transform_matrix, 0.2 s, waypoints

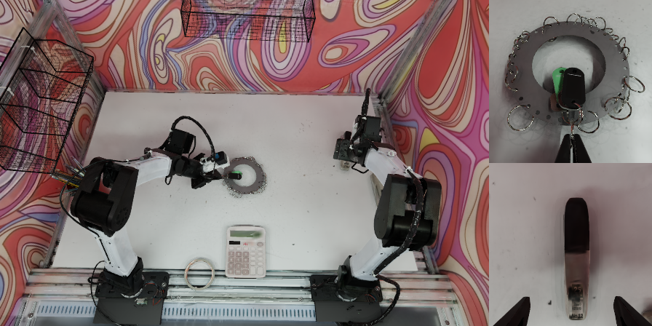R 422 -363 77, 54 -10 -84, -19 -98 -1, 72. L 337 80 43, 13 -70 -71, -99 -16 -3, 1. Camera -123 -5 932, 50 0 -87, 1 -100 1
right matrix: 0.822 -0.185 0.539 0.422 -0.158 -0.983 -0.097 -0.363 0.547 -0.005 -0.837 0.077; gripper: 0.072
left matrix: 0.096 -0.987 0.132 0.337 -0.700 -0.161 -0.696 0.080 0.708 -0.025 -0.706 0.043; gripper: 0.001

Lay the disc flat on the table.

left matrix: 0.126 -0.985 0.114 0.334 -0.717 -0.170 -0.676 0.085 0.686 0.004 -0.728 0.033; gripper: 0.000
